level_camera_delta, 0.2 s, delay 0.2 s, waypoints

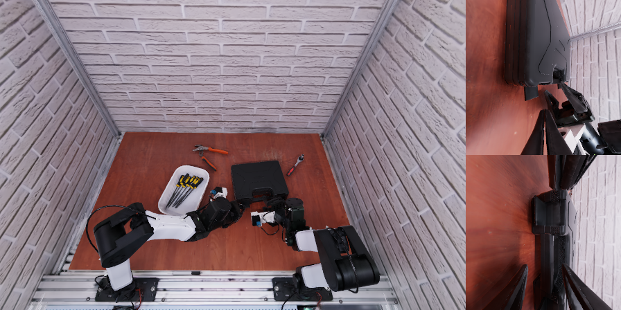R 152 857 413, -46 49 74, -7 -85 52, 49. L 53 826 376, 67 52 53, 55 -83 11, 0. Camera 901, 1 79 62, 100 -2 0

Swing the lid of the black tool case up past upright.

R495505516501500501501 L500500500500500500500
